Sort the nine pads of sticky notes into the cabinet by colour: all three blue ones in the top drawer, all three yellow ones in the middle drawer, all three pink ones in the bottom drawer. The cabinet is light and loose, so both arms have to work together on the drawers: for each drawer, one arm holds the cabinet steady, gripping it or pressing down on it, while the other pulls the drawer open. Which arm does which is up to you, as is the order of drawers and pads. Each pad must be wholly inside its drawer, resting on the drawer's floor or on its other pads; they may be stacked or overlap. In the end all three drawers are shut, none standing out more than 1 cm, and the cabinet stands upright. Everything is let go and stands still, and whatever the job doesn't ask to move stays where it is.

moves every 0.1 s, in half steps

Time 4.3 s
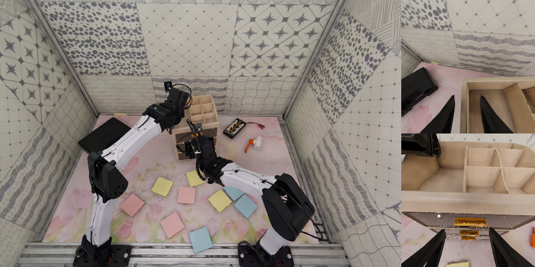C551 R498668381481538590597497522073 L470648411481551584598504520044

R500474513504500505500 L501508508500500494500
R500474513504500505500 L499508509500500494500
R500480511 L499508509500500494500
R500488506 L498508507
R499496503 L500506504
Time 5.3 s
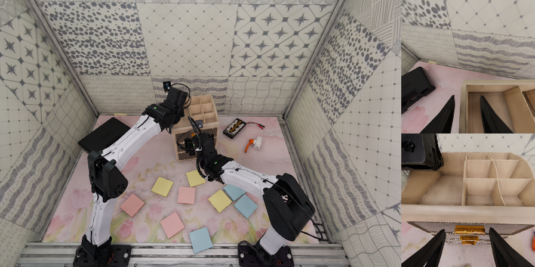C551 R498664383479536591597499522073 L470649412483551584598500520044

hold
hold
hold
hold
R502502499500500500460 L499498498500500500463
R502502499500500500460 L502498499500500500463
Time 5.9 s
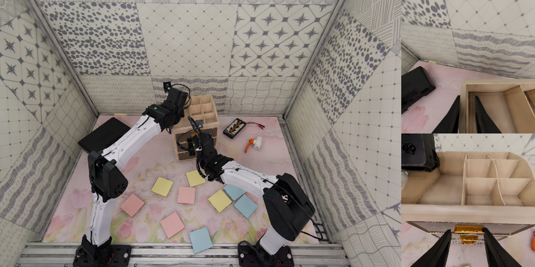C551 R498665383480536591598498522051 L469650412482552584598501520018

R500502500500500500460 L499498498500500500481
R497502497500498500460
R497500497500498500460
R497500499500498500460
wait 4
R505502479
R510502458500502500490
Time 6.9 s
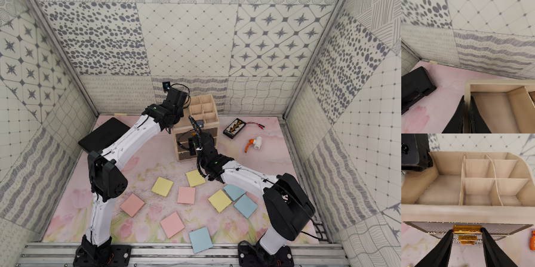C551 R499665383481536591598498521049 L469650412482552584598501521010

R527506424499506498490
R537508394497508499490
R537508382497506499490
R535508382
R528506404
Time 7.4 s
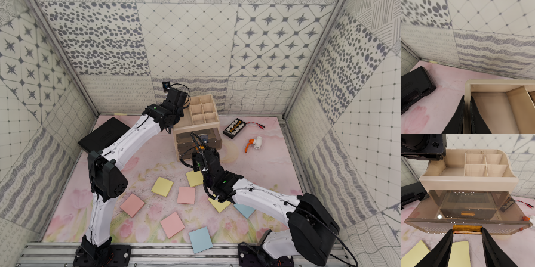C551 R503665364481536591598498521049 L469650412482552584598501521010

R524504422499504498490
R517502442500502500490
R512502453
R510502469
R507502480
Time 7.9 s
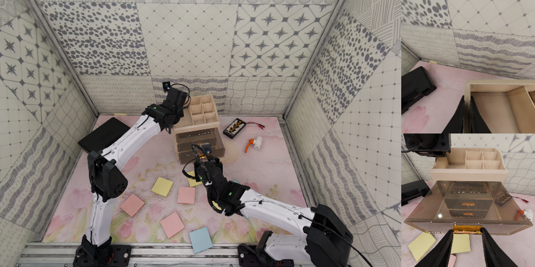C551 R505665355481536591598498521049 L469650412482552584598501521010

R505500485
R504500488
R504500488
R505500490
R504500494
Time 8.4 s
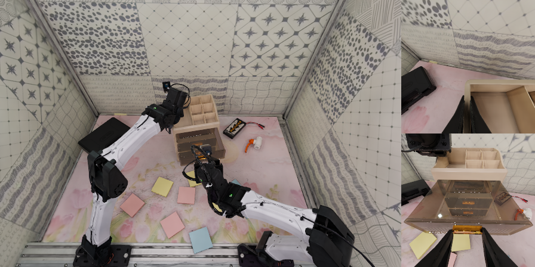C551 R505665354481536591598498521049 L469650412482552584598501521010

hold
hold
hold
R503500501500500500540
R502500499500500500540
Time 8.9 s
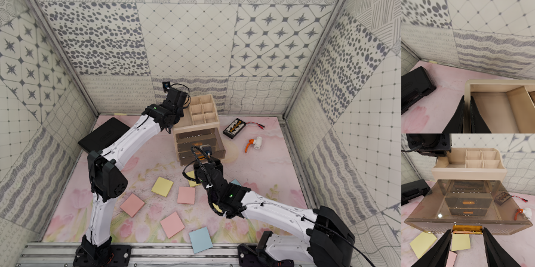C551 R505665353481536591598498521053 L469650412482552584598501521010

R507500485497498499539
R511504468495498498508
R527540436477478489500
R542578414458462479500
R572612402444448472500
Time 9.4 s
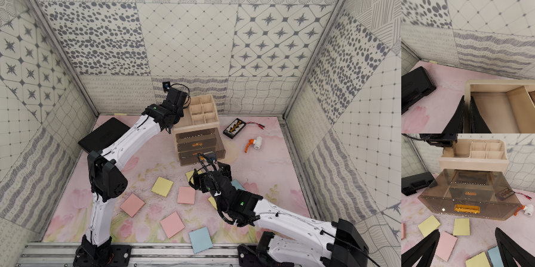C551 R508666345474541587595498530093 L469650412482552584598501521010

R588628399434440467500
R603632404435438465500
R599626401439434463500
R600620407444438464500
R601612411447442467500
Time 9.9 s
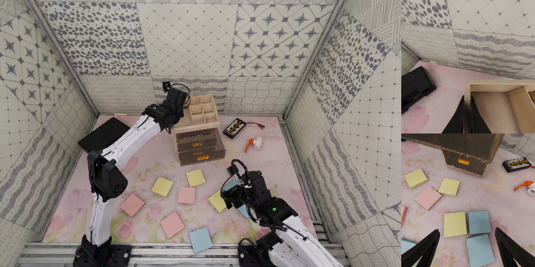C551 R536686332469573561585492552093 L469650412482552584598501521010

R594602422449452472500
R586594427451460478500
R554574439459466488500
R531554452469472497500
R504528466484478502500
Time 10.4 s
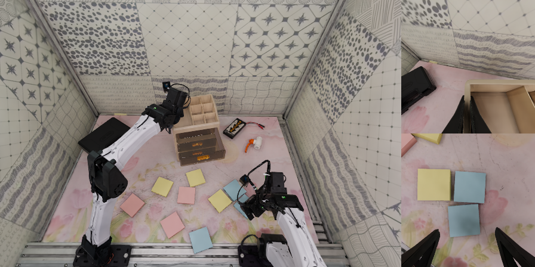C551 R554701324477590536578495563093 L469650412482552584598501521010

R494514479491484505500
R489506483494490507500
R489504487493494509500
R489504487493496509500
R489504487493496509500
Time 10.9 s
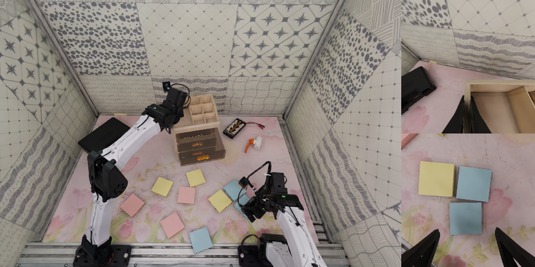C551 R554702323475591534574495567093 L469650412482552584598501521010

R492502490495498508500
R493502494496498506500
R497502497
hold
hold
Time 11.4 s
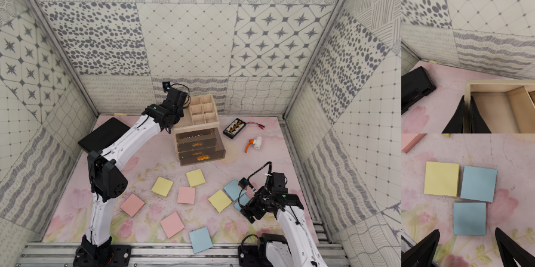C551 R553703321472591531573499568093 L469650412482552584598501521010

hold
hold
R503516518506502498500
R504534535512502498500
R502554527508500499500
R498558518504500499500
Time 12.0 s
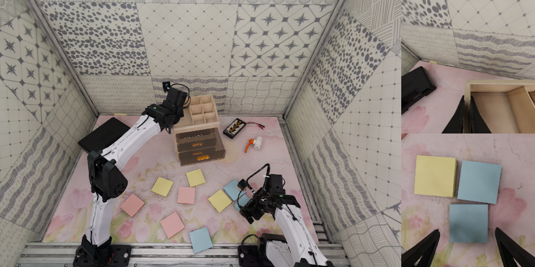C551 R553710322472591530573500568093 L469650412482552584598501521010

R497540514
R499524513506500498500
R499510513506500498500
R499502513506500498500
R499500509
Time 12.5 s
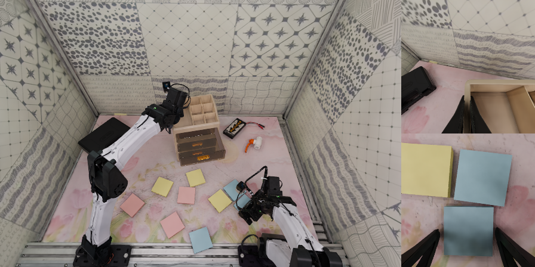C551 R552714323471591529573501568093 L469650412482552584598501521010

R500500506
R500502504
R500502504
hold
hold
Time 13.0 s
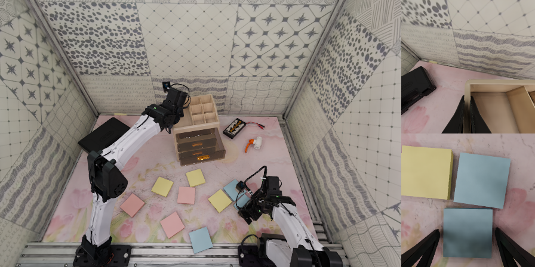C551 R552714324471591530573500569093 L469650412482552584598501521010

hold
hold
hold
hold
hold
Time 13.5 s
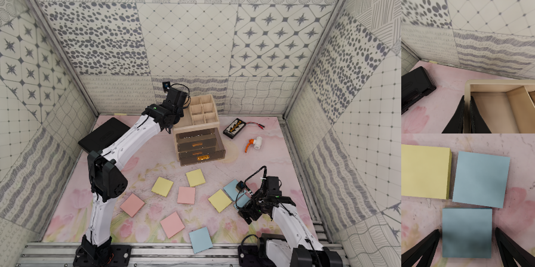C551 R552715324472591531573500568093 L469650412482552584598501521010

hold
R499500498500500500460
R499498498500500500460
R500498500500500500460
R500498500500500500460
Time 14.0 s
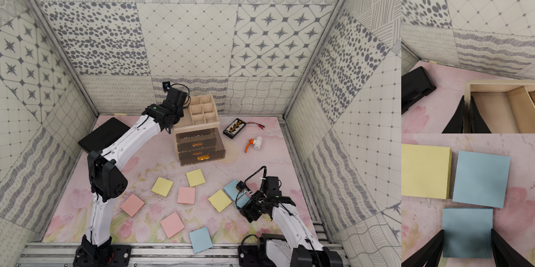C551 R552715323472591530573500568073 L469650412482552584598501521010

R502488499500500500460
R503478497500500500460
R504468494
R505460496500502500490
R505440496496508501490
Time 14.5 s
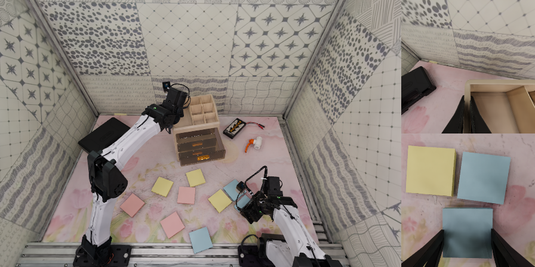C551 R552712322472591529573500568073 L469650412482552584598501521010

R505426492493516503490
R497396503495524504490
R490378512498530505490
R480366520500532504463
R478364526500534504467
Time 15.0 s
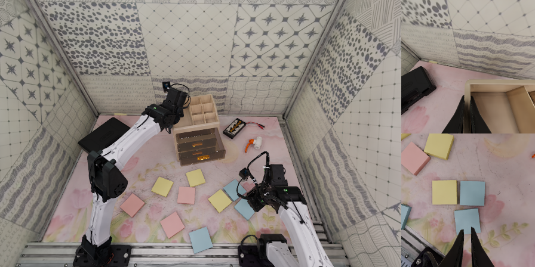C551 R550689326474589536581499559007 L469650412482552584598501521010

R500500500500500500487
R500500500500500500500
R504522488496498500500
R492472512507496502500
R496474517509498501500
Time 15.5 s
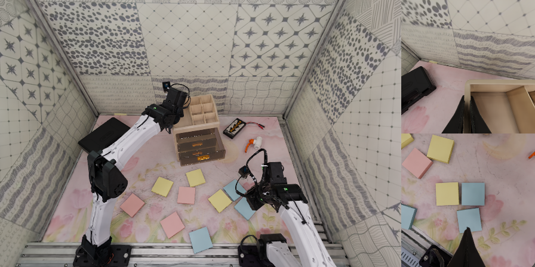C551 R549689325475590535582501558000 L469650412482552584598501521010

R496482512
R498480511507500502500
R499480513507500502500
R500484511
R498492507
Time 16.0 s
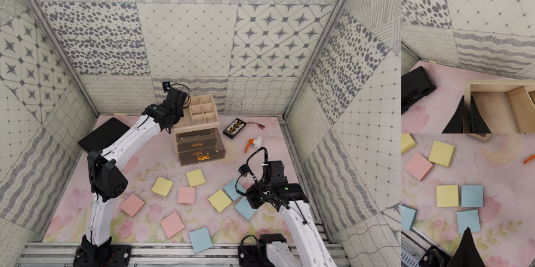C551 R549686326474589537581499558000 L469650412482552584598501521010

R499496503
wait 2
R482506492500508500514
R465512481497518499514
R439524468501542502539
R428536457504568505529
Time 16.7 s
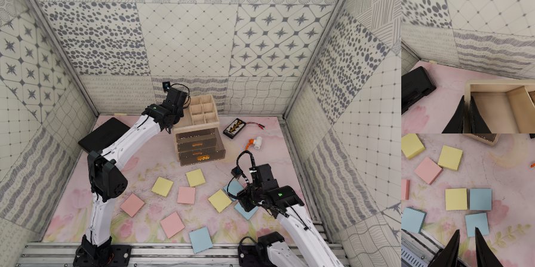C551 R539687322473589538582500557034 L469650412482552584598501521010

R410544436504568511537
R399540429508564516522
R397546419511558513527
R397550413512552508516
R409546423516550503519
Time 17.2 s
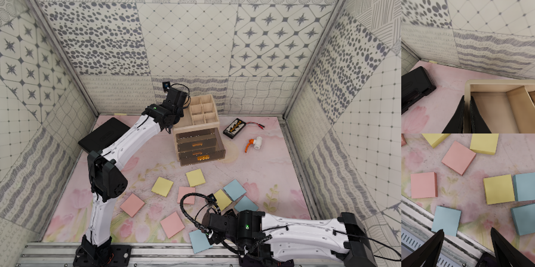C551 R515697299478590538588501548081 L469650412482552584598501521010

R415532438521546505511
R429508465521538511510
R448498481519528512505
R480494503516520509500
R498494511516512503500
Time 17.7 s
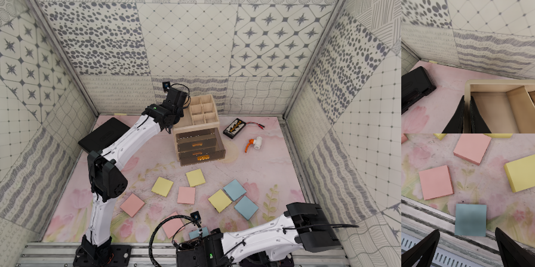C551 R502701289483588544594501534093 L469650412482552584598501521010

R508494516515508501500
R508494516515504499500
R508496516514502497500
R508496516513500495500
R509498514511500496500
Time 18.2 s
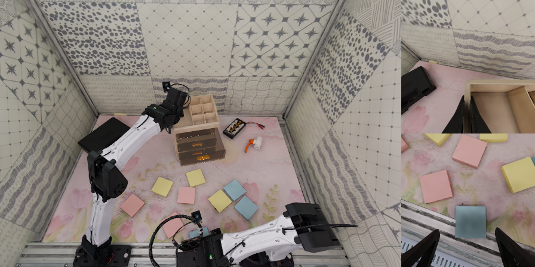C551 R502701290483586548595501532093 L469650412482552584598501521010

R510498509507500495500
R508500505
R505502502
R504502500
hold
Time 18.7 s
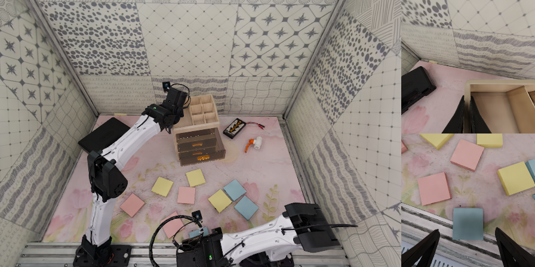C551 R502701291485585550595498532093 L469650412482552584598501521010

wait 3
R503518490496500500500
R506534483491500499500
R503546486491500499500
R501552491490500502500
R493546494491500504500
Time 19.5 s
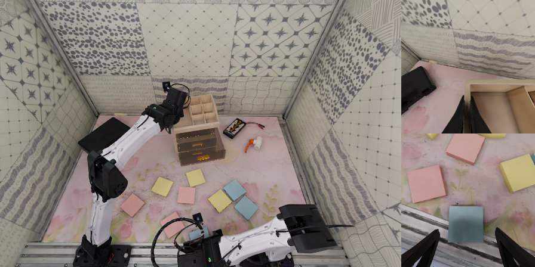C551 R504706290486586549595497532093 L469650412482552584598501521010

R490540497491500505500
R489536498493500505500
R491534499494500502500
R496534501
R501532504
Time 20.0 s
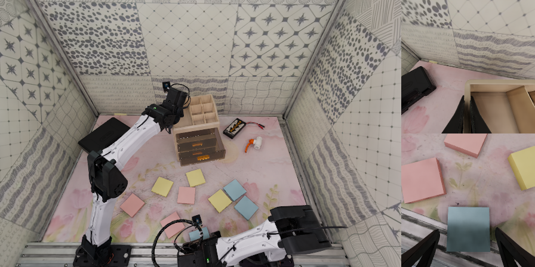C551 R503711290485586549595499532093 L469650412482552584598501521010

R503526503
R502518499
R499512496
R501510497
R503512497495498498500
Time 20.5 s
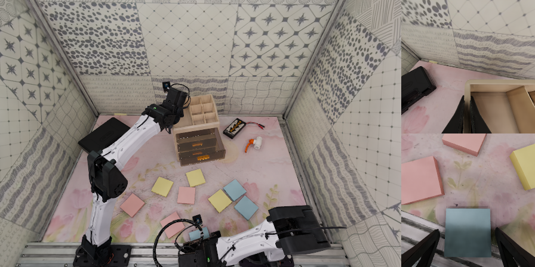C551 R503713290484586549595500532093 L469650412482552584598501521010

R503512497495498498500
R504510499
R502506499
hold
hold
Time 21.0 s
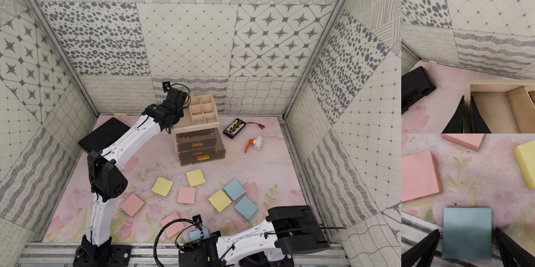C551 R503714290484587547595499533093 L469650412482552584598501521010

hold
hold
hold
R501500502500502500460
R501498502500502500460
R500498500500502500460
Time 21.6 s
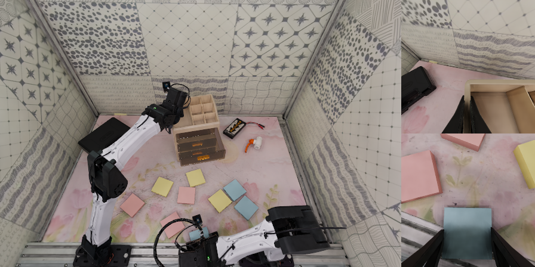C551 R503714290485587546595500532074 L469650412482552584598501521010

R500498500500500500460
R504472500501500497460
R509448501502498493460
R515412518503496490490
R517384534505494490490
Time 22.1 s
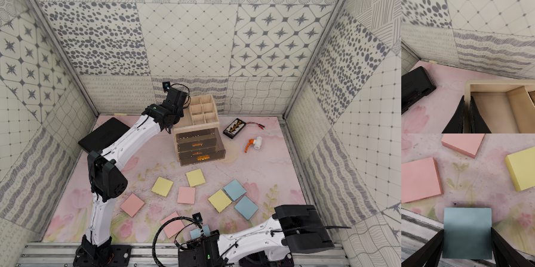C551 R504710291487587547594497533074 L469650412482552584598501521010

R519372557505496492490
R522374571505498490490
R520378576505498492490
R517378575504498494490
R515378573502496495490
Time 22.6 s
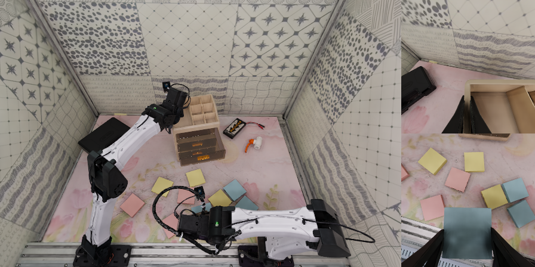C551 R505686305489586549596496528074 L469650412482552584598501521010

R511376575503494497490
R509378576504494499490
R507382576504492499490
R504390580501492497490
R499394584501490497490
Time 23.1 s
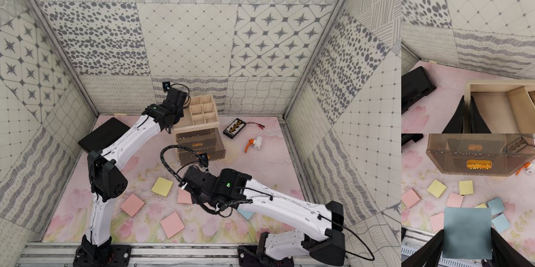C551 R507660325491585552597496523074 L469650412482552584598501521010

R493400590502488499490
R489402596503488503490
R481408614507488508490
R475416627512488510490
R471444639515490511490
